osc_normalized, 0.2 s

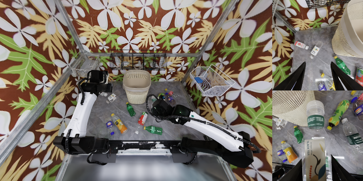R 222 -86 216, 53 18 -83, -4 -97 -24, 55. L 383 290 306, 68 1 -74, -9 -99 -9, 65. Camera -48 64 797, 63 0 -78, 0 -100 0

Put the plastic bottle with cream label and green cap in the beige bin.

[0.035, 0.013, 0.178, 0.020, -0.043, 0.001, 0.70, -0.075, 0.104, -0.083, 0.040, 0.029, -0.002, -0.35]
